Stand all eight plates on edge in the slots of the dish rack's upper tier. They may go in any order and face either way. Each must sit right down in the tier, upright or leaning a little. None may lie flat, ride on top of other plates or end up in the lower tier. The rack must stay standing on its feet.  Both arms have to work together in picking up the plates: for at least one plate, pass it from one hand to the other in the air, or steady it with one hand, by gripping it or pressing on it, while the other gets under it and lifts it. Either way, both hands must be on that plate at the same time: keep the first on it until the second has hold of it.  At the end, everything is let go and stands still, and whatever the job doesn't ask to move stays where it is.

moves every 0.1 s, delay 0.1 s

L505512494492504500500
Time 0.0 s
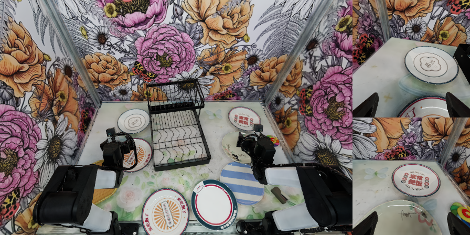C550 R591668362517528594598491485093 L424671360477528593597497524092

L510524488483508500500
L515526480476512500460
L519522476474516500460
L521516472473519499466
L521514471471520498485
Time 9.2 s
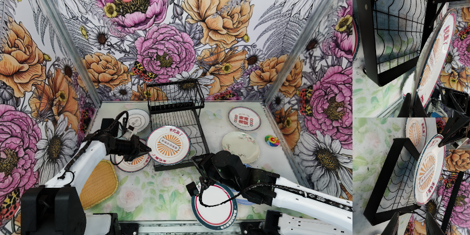C550 R515649316443557559460418540035 L469657333579558522555418517005

R495492499 L502496499
R496492500 L502497499
R496492500 L501498499
R496493499
R498496499
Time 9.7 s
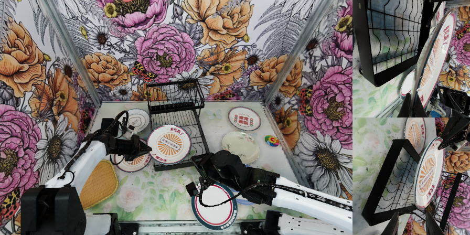C550 R514647316441556559460417539035 L470656333580556521553417517005

hold
hold
hold
hold
hold
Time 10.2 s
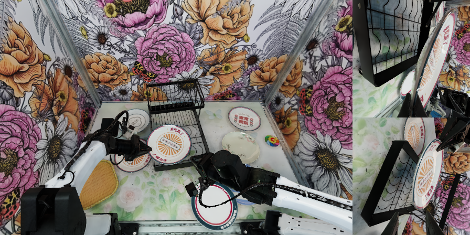C550 R514647315441556558459417539035 L470656333580556521553417517005

hold
R493499509502496503500
R485498517505492505500
R484503524505494505500
R487506527505497504500
R486508522504498503500
R484510518503498503500
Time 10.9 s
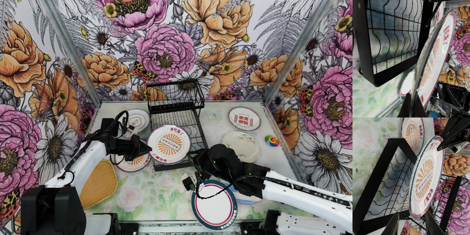C550 R510651323439555558458416536035 L470656333580556521553417517005

R486509513502498502500
R489507511501499502500
R494500509502500503500
R496495507502500504500
R497492506502500504465
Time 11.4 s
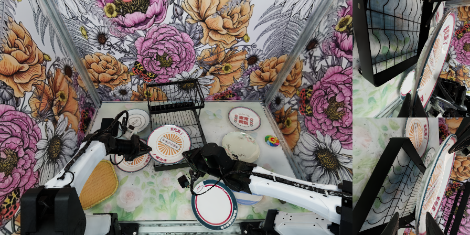C550 R507656325439556556457417536035 L470656333580556522553417516005

R498493505502500503465
R499493504502500503486
R500495504501501503500
R500495504500501503500
R500496504500501503500
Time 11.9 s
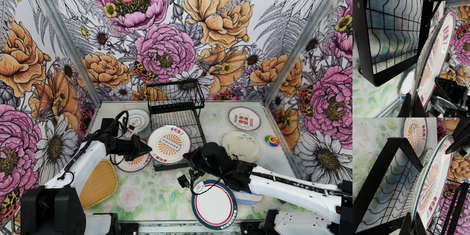C550 R506656326438555556456417534005 L470656332580556521553417516005

R500496503500501503496
R499495503501501503496
R499495503501501503496
R499495502501501503496
R499496502501501503496
R499496502
R499496502
R499496502
R499496502
